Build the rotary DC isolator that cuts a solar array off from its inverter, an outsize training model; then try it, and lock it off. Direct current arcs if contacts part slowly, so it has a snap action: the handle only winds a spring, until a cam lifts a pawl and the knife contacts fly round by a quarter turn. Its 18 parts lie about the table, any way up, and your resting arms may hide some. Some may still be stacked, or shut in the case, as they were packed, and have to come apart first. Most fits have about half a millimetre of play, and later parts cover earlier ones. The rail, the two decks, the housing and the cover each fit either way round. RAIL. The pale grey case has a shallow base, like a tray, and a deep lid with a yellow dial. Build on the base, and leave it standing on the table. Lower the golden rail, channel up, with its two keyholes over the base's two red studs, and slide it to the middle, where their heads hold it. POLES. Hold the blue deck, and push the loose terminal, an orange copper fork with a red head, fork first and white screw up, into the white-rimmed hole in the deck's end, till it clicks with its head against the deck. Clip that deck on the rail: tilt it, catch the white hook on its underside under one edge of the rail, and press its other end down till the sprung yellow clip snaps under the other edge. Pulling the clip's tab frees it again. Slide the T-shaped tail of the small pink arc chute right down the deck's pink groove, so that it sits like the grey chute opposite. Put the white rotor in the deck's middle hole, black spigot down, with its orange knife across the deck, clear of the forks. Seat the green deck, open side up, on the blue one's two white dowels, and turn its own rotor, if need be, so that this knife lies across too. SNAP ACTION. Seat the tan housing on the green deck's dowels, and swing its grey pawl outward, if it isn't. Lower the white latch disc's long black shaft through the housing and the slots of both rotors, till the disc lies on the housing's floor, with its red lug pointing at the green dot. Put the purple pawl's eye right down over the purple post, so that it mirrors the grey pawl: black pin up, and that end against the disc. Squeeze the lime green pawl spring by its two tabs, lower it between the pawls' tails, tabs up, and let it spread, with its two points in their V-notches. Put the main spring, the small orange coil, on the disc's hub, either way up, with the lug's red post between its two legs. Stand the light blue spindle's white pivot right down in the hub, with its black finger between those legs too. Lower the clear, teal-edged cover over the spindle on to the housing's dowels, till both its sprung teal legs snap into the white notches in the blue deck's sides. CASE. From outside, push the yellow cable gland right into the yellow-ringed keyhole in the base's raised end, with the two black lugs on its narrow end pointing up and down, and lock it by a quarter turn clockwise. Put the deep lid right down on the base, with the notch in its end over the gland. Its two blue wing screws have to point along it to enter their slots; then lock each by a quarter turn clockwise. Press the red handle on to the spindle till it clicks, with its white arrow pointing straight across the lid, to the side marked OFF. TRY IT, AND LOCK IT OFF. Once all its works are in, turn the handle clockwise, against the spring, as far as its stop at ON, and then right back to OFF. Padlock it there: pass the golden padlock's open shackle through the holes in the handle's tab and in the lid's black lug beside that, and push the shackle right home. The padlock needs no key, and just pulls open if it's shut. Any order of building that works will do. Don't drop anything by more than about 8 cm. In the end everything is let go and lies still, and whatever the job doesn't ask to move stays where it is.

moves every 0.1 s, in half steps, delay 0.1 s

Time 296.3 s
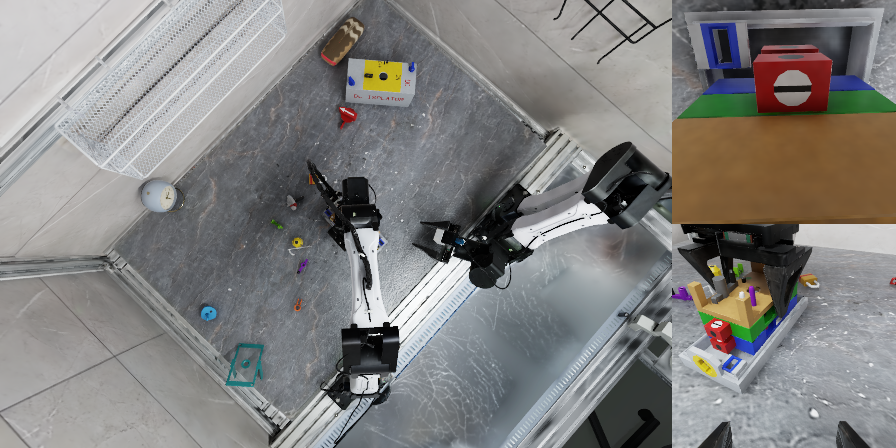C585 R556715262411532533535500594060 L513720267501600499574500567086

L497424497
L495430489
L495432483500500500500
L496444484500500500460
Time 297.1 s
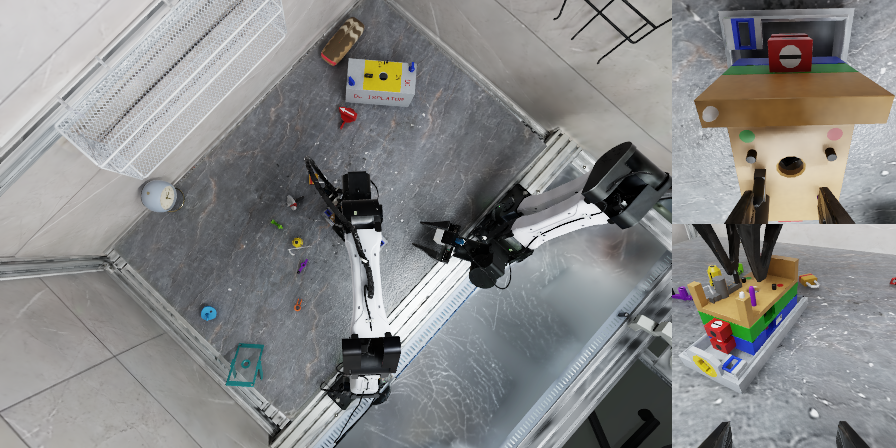C585 R556715262411532533535500594060 L513710266499600496574503567027

L504466507510500496484
L509472516513502496500
L509474516511502497500
L508480512509502497500
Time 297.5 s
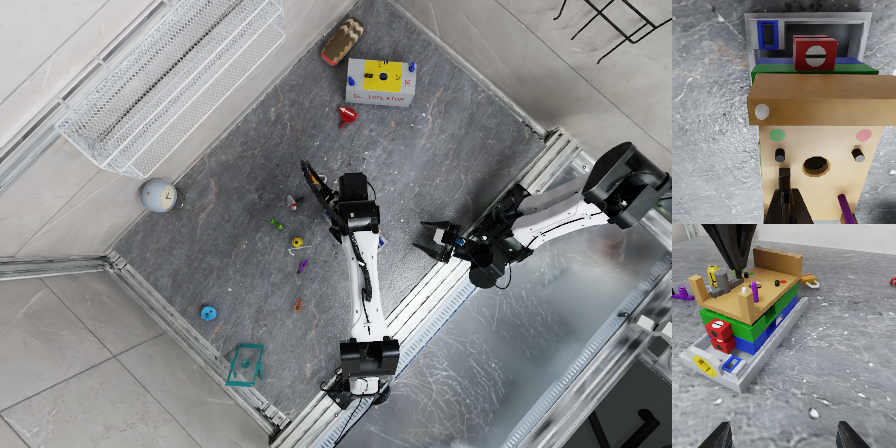C585 R556715262411532533535500594060 L511707265499600497573503568005

L503492503
L499504496
L497508494
L497508494
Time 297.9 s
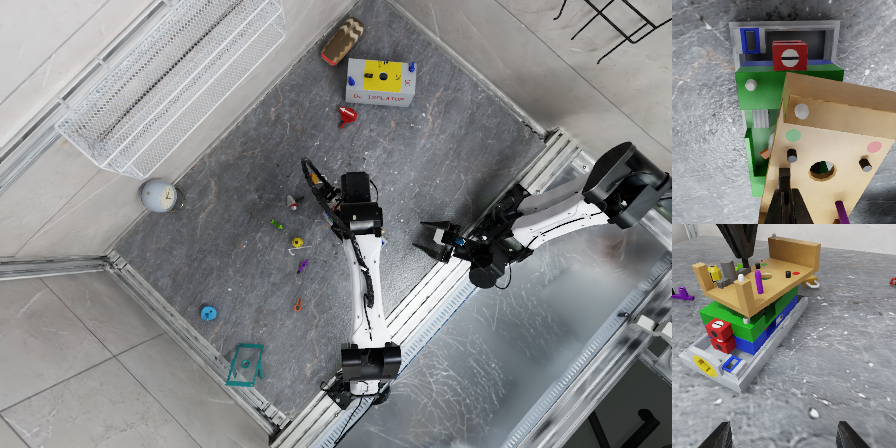C585 R556715262411532533535500594060 L512705267501600501574499568005

L497508494
L497508494
L497508494
L497506494
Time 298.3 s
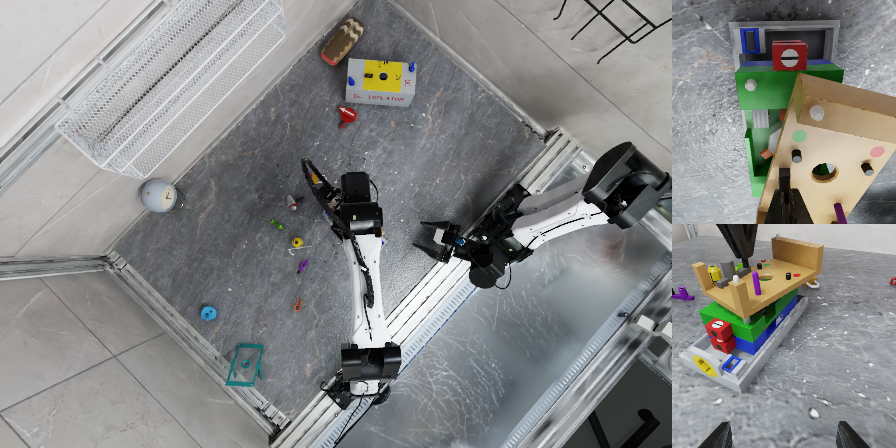C585 R556715262411532533535500594060 L512705267501600501574499567005

L499506496
L499506496
L499506496
L499506496
L499506496
L499506496
L500504497
L499504499
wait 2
L499504499500494500497
L497504497499488499497
L494504494499484499497
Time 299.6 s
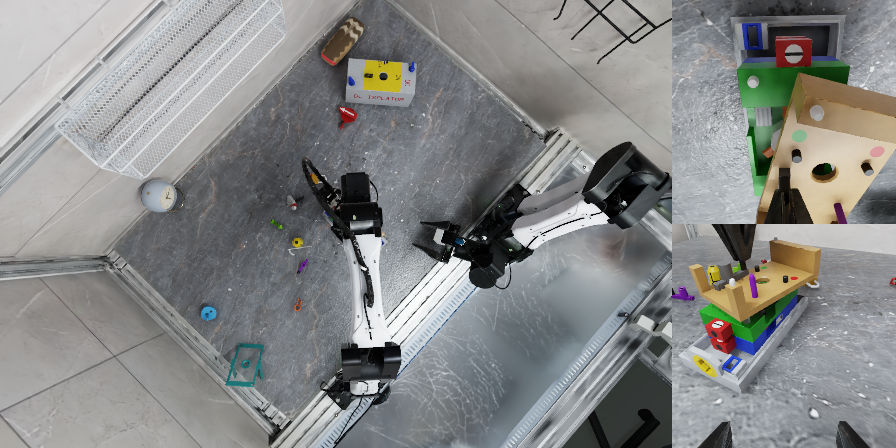C585 R556715262411532533535500594060 L512705266501600499574500568004

L493500496499480499497
L494502494499478499497
L492500494500478497497
L490500493500476497497
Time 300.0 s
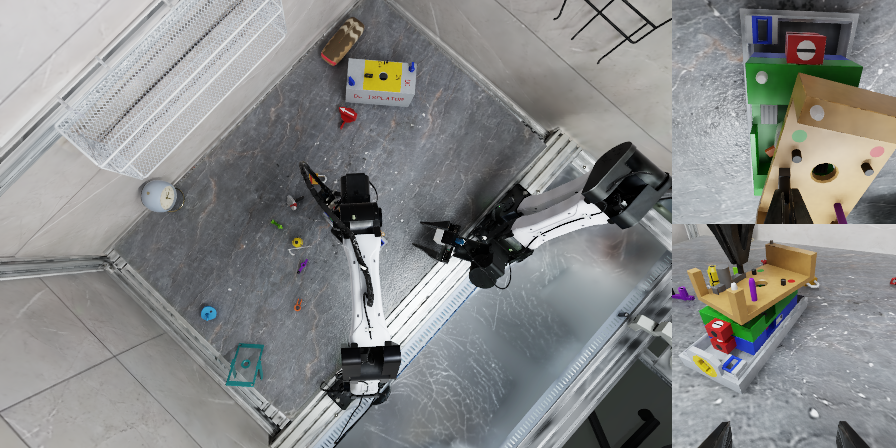C585 R556715262411532533535500594060 L512706265501600498569501572004

L489498494501476499497
L489494497503476497497
L490490498504476499497
L490488498506476497497
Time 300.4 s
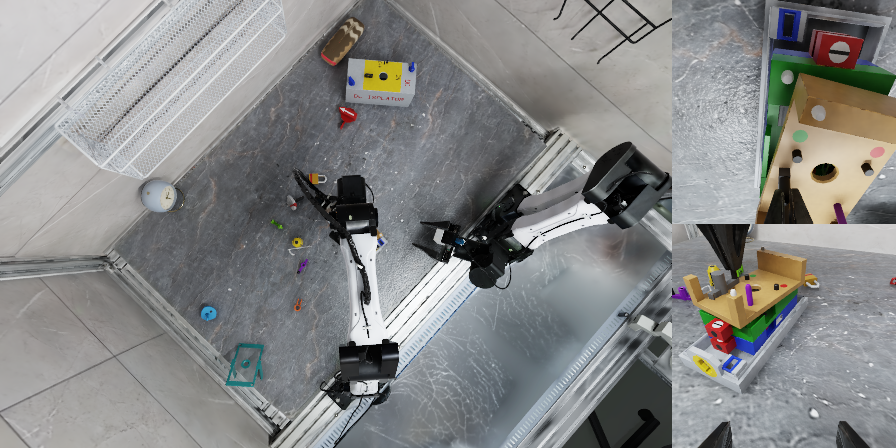C585 R556715262411532533535500594060 L511708263501600495563503578004

L490488498506476497497
L493486498506482497497
L494486500506486497497
L497486503506490500497
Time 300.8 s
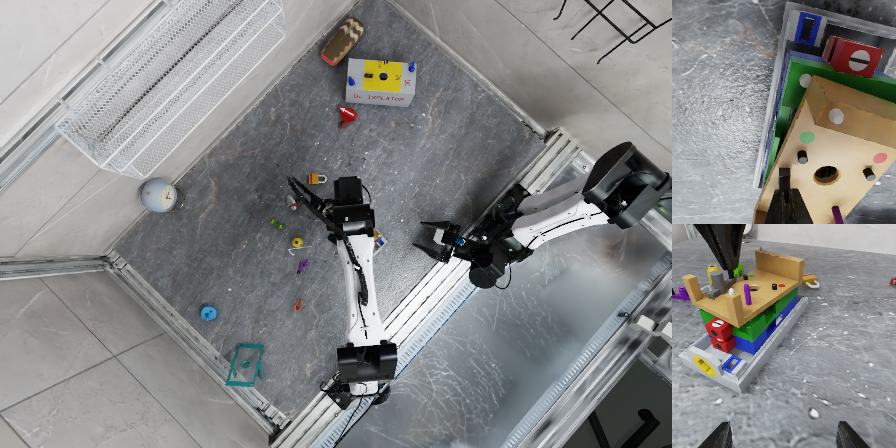C585 R556715262411532533535500594060 L510708262502600495557503582004

L499488501504492499497
L499486501504494499497
L499486501504494499497
L499488501504494499497
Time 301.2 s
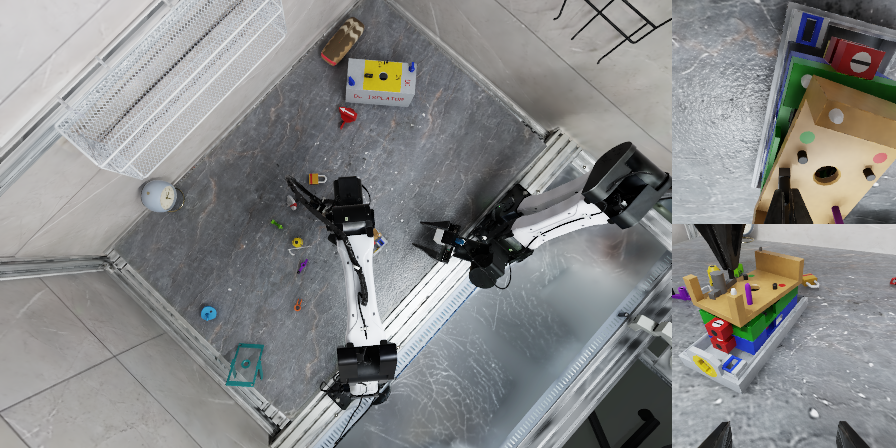C585 R556715262411532533535500594060 L510708263502600495555503583004

L499488501504496499497
L499490501
L500494503
hold
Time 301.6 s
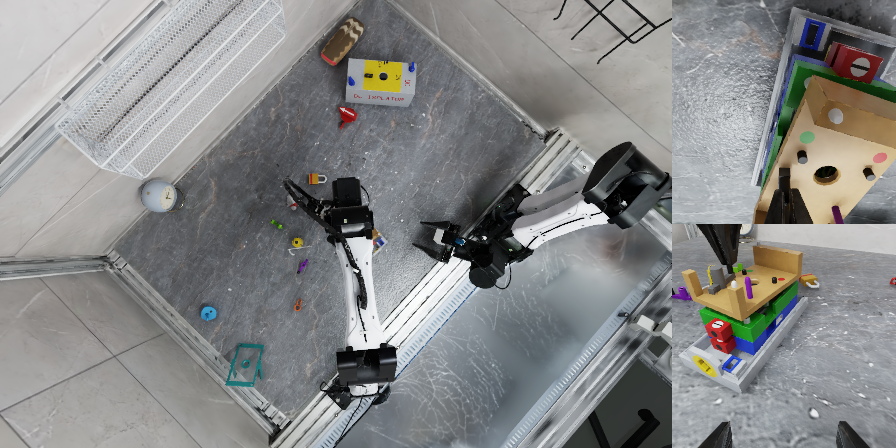C585 R556715262411532533535500594060 L509707262502600497553502585004

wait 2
L500500500501500501497
L499502501501498501497
L499502501501496501497
L499502501501494501497
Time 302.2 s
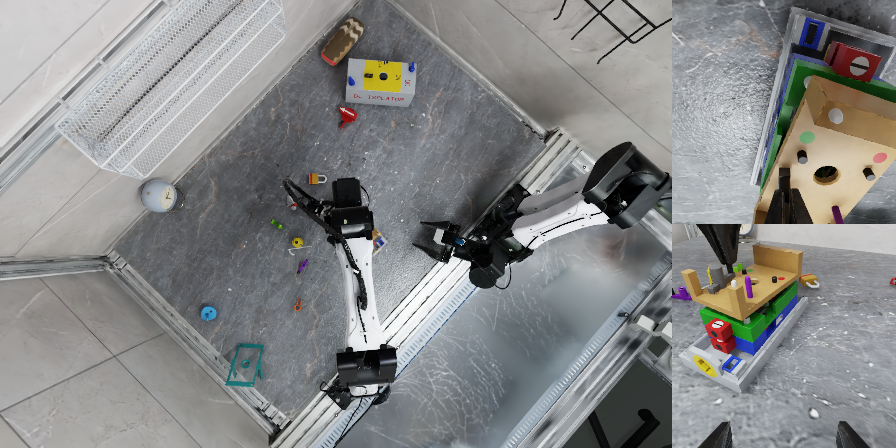C585 R556715262411532533535500594060 L509707262502600497553502585004

L497500500501494501497
L499502499500492500497
L499500499500492500497
L499500499500492500497
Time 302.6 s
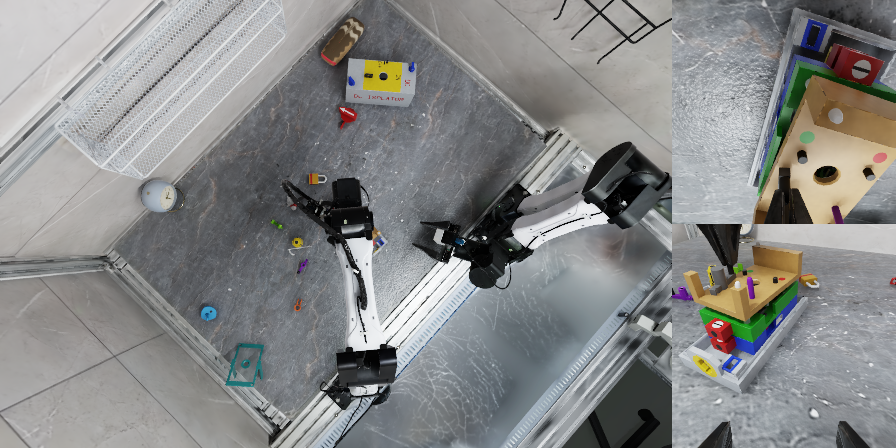C585 R556715262411532533535500594060 L509707263502600497551501586004

L497500497500494500497
L497502497500494500497
L496502498501494501497
L496502498501492501497
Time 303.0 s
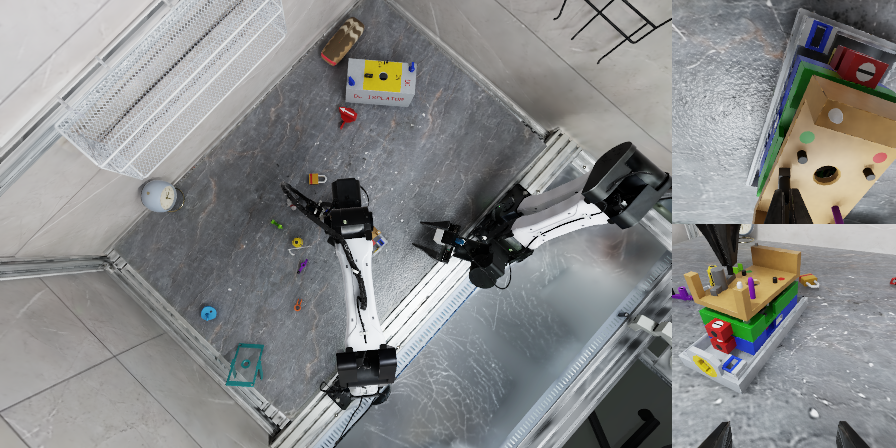C585 R556715262411532533535500594060 L509707262502600497548502588004

hold
hold
hold
hold
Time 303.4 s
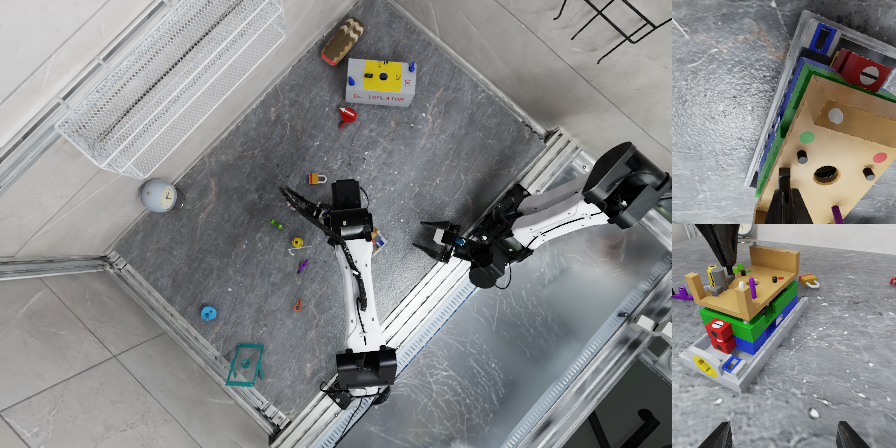C585 R556715262411532533535500594060 L509707262502600498546501589004

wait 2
L500502500
L500504500
L500508500
L500510500
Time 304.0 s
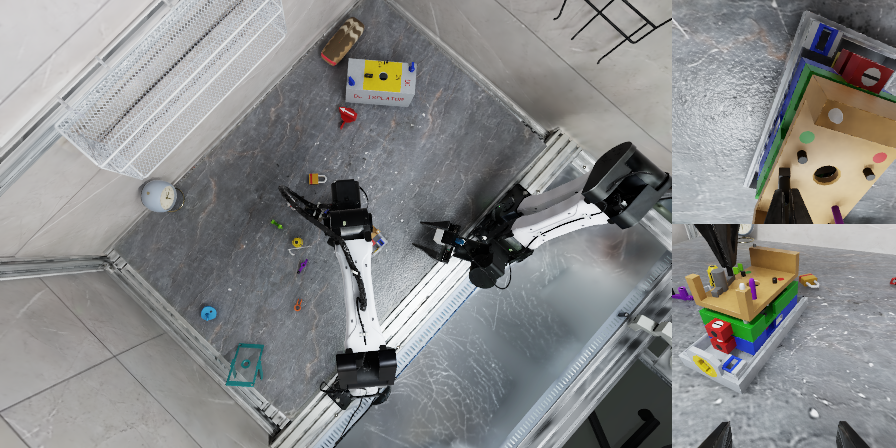C585 R556715262411532533535500594060 L509708262502600498545501589004

L500510500
L499508501
L500508500
L499508499
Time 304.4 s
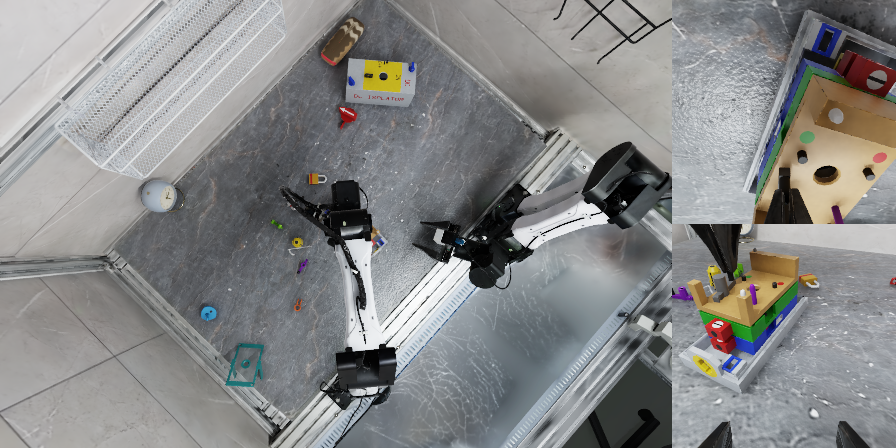C585 R556715262411532533535500594060 L509709262502600498545501589004

L500506500
hold
hold
hold
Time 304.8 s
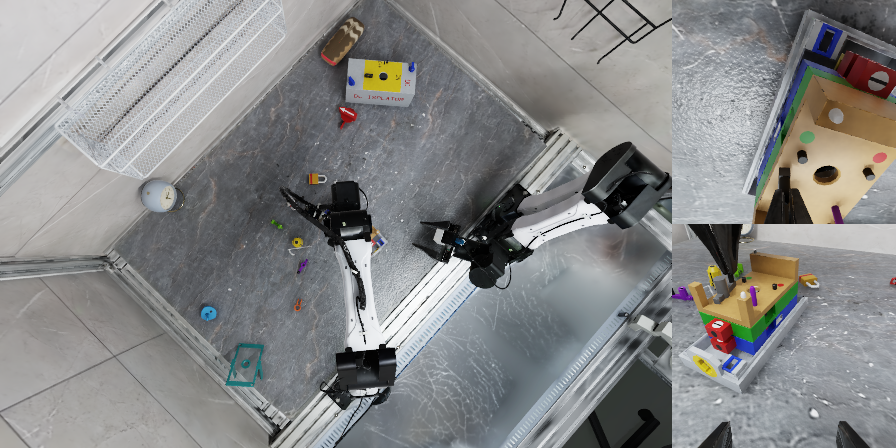C585 R556715262411532533535500594060 L509710262502600498545501589004

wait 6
L500502500497502500525
L500502500497502500525
L500502500499502501518
hold
hold
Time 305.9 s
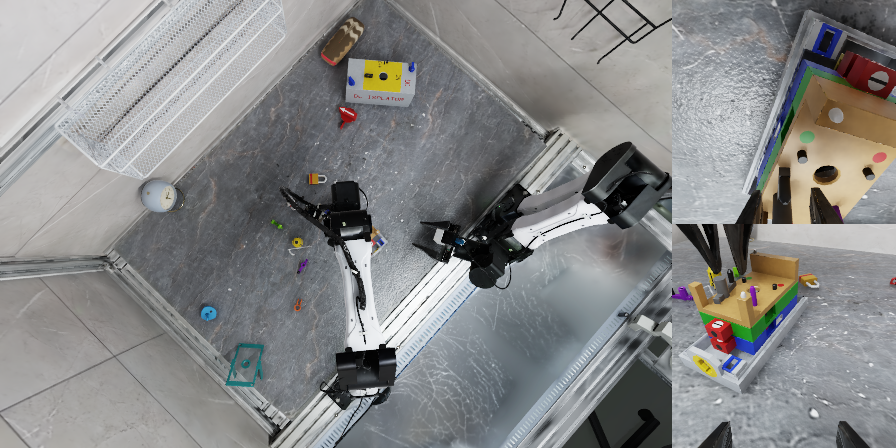C585 R556715262411532533535500594060 L509710262502600498545501589028

hold
L502490493496502498500
L502478487493502498500
L502462493497506497500
L503456500499512496500
L497464503502528490500
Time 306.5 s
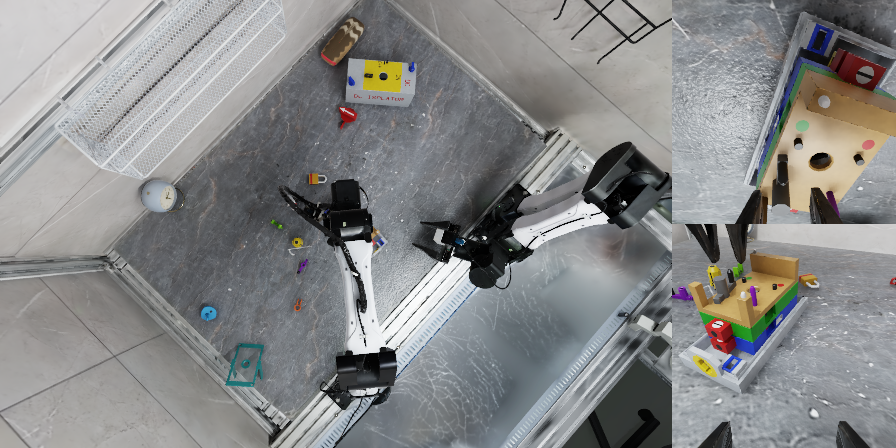C585 R556715262411532533535500594060 L509705262502600499546500589028

L490474504505542485500
L470486506509566480500
L454488510516584479500
L448484524526598481500
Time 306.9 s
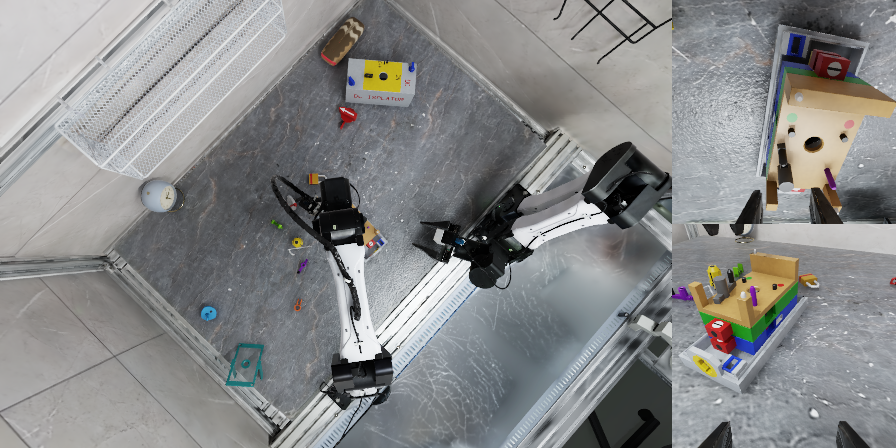C585 R556715262411532533535500594060 L505699264507600503563493578028

L451486530533606482500
L452490534541618488500
L451494535550626491500
L442504538558632497500
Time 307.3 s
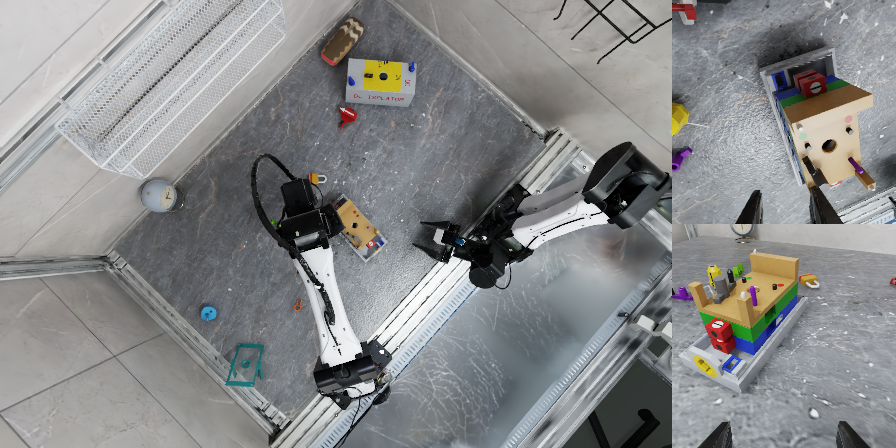C585 R556715262411532533535500594060 L494696267517598512590479539028

L434512546566636500500
L429530550573636505500
L428544555576634508500
L435554553576624511500
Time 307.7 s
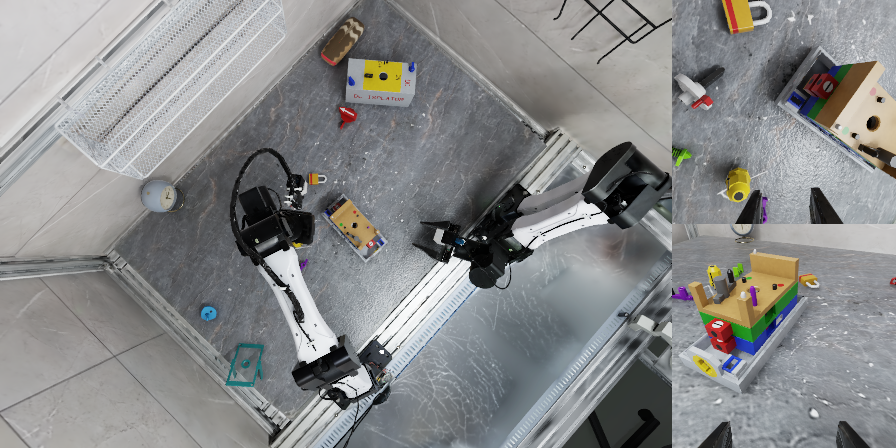C585 R556715262411532533535500594060 L481699270529593523594476477028

L442556555576616513500
L451556550576604516500
L451554547576596516500
L455548540569580515500
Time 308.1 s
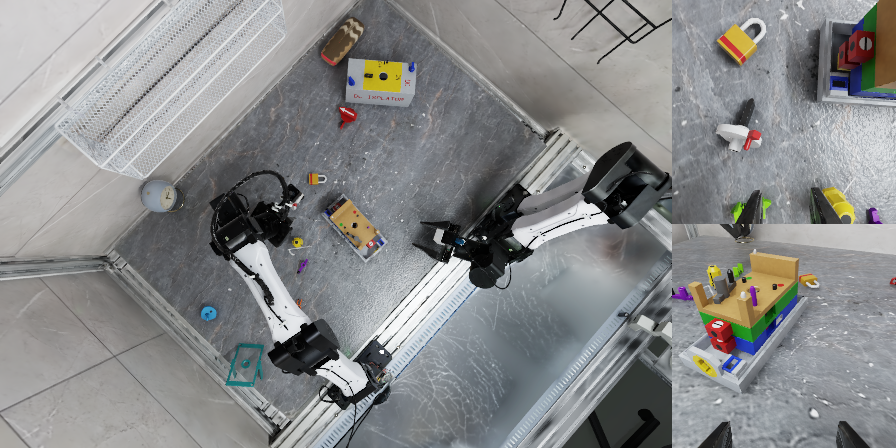C585 R556715262411532533535500594060 L469709274539586532570494428028

L459542536563568514500
L474532530551552510500
L485520528542540507500
L495508527530526502500
